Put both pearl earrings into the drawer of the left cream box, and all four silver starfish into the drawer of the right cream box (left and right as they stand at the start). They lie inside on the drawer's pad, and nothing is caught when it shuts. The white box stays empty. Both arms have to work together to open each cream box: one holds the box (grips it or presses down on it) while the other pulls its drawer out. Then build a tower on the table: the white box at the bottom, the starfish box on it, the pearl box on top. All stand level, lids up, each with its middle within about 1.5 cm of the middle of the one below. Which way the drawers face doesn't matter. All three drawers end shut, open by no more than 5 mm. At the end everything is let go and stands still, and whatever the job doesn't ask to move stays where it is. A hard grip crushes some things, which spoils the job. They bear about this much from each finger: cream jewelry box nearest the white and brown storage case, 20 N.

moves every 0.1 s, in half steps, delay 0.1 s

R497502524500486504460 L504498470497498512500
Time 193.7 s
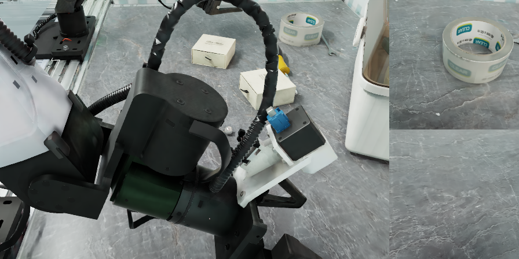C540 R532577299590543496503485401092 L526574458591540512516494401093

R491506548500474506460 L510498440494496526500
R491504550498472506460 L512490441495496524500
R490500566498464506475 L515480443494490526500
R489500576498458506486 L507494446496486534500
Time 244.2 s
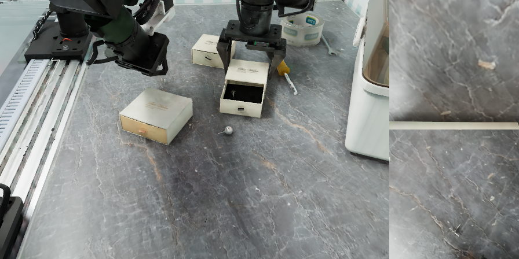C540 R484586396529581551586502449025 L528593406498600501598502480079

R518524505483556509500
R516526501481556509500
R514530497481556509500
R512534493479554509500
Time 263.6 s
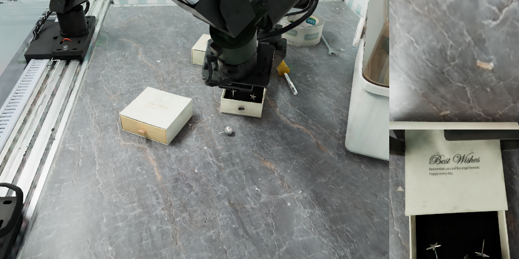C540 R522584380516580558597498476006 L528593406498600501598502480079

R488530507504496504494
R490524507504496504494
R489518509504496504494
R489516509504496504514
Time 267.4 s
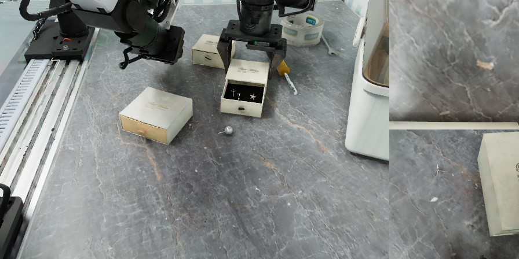C540 R490589419529566569592499461025 L528593406498600501598502480079

R512476539512512493500
R514476535512512493500
R514474535512512493500
R512474533512512493500
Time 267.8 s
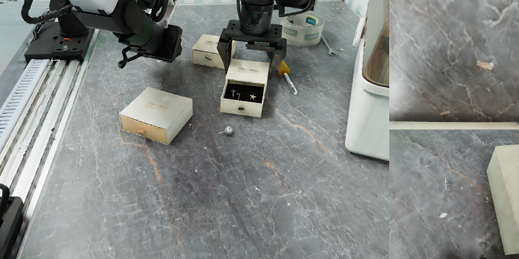C540 R489590424532564570591499459025 L528593406498600501598502480079

R512476533510512493500
R512476529510510495500
R515474523508510494500
R515474517508508494500
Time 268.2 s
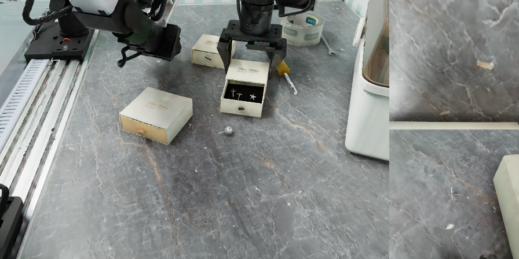C540 R489590426533563570591499458025 L528593406498600501598502480079

R513474515508508494500
R513476515508508494500
R513476515508508494500
R511478513508506494500
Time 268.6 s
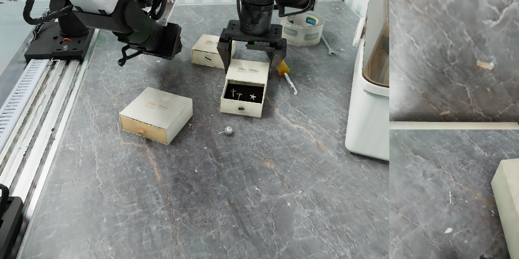C540 R490589427535562571590499457025 L528593406498600501598502480079

R508484508504504496500
R504494504
hold
hold
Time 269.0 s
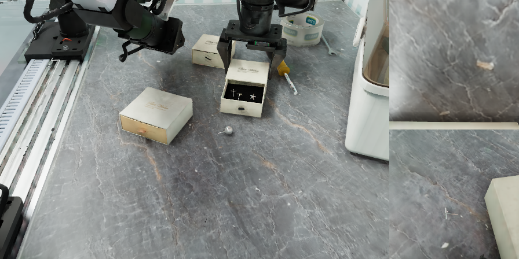C540 R491587428537559571589498455025 L528593406498600501598502480079

R498504498
R498504498
R498504498
R498504498
R498504498
R498504498
R498504498
R498504498
R498504498
R498504498
R498504498
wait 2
R507508518506512496500
R516514539510526493500
R523516553517536491500
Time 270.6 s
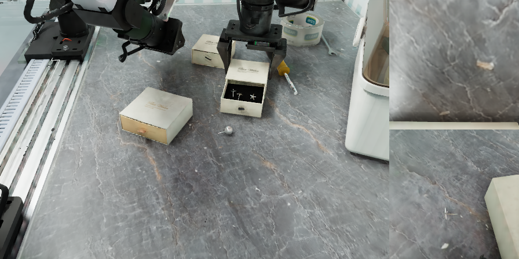C540 R491590430540560570588497452025 L528593406498600501598502480079

R529504554521540489500
R534486542521538489500
R538480530519530489500
R537484520517522491500
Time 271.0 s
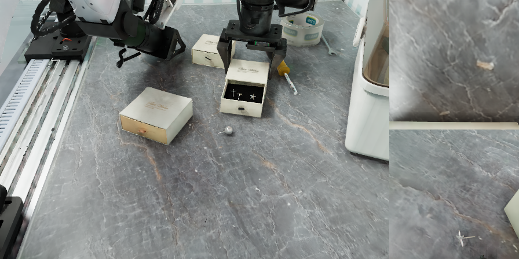C540 R492594437552555566580496440025 L528593406498600501598502480079

R531492514512516495500
R525498512510512497500
R523496513508510496500
R521500511508508496500
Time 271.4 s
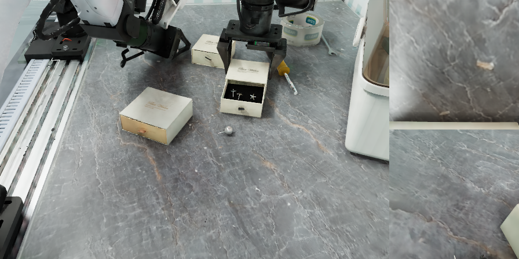C540 R494594440556552565577497436025 L528593406498600501598502480079

R521504509506508496500
R518506505504508496500
R516506501502506498500
R514506497
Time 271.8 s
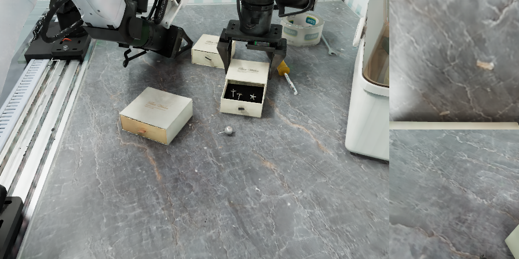C540 R496594442557549566576498435025 L528593406498600501598502480079

R512506495
R512506495
R512506495
R508506496
R506506496
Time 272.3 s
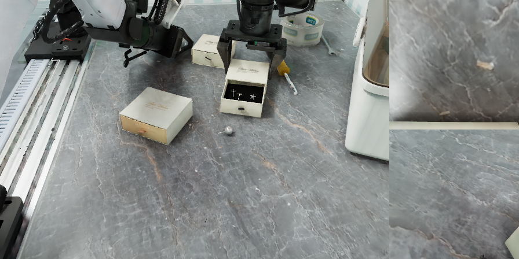C540 R496594442558549565576498435025 L528593406498600501598502480079

R504506496
R504506496
R504506496
R502506496
R502506496
R502506496
R502506496
R502506496
R502506496
R502504496
R500506496
R502506496
R502504496
R500504496
R500504498
R500504498
R500504498
R500504498
R500504498498500500474
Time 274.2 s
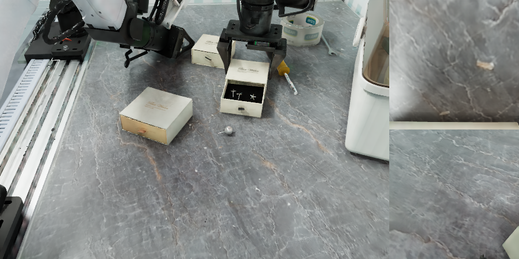C540 R496594442558548565575498434025 L528593406498600501598502480079

R498504498498500500474
R498506498498500500491
R496508496496500502493
R496510496
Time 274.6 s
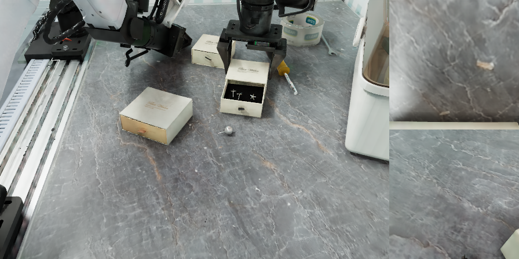C540 R497594442559547565575499434003 L528593406498600501598502480079

R496510496
R496510496
R496468496509500490497
R496428498521500479497
R496430496521500481497
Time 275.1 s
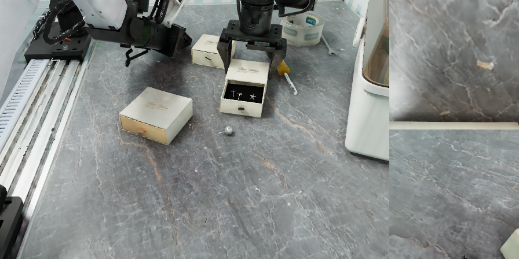C540 R497594441560546566575498433003 L528593406498600501598502480079

R496430504517498485498
R495432512517498489498
R495432514517498491498
R495432514517498491498
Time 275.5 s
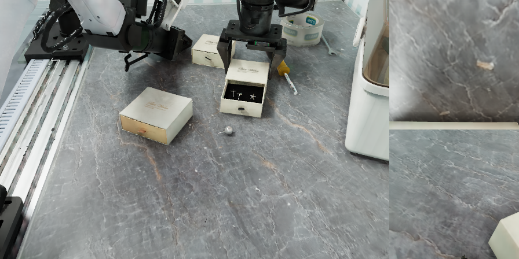C540 R497594440561544566574496433003 L528593406498600501598502480079

R495432514517498491498
R497434516518498493498
R499434518518500493498
R499438520518500493498
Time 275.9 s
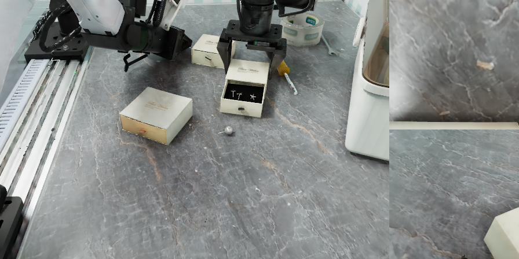C540 R497591439562543566574495433003 L528593406498600501598502480079

R499452516516500495498
R497472512510498497498
R496490508
R498500504
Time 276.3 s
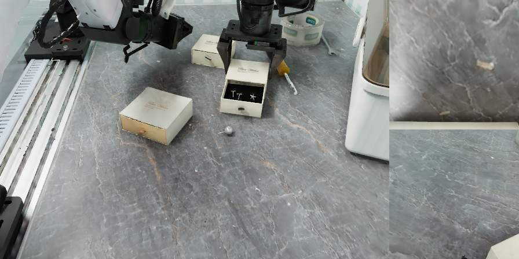C540 R498585441563537568574497433003 L528593406498600501598502480079

R498502504
R498504502
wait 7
R495488476496496504498
R491476449492492506498
R487464423488488507498
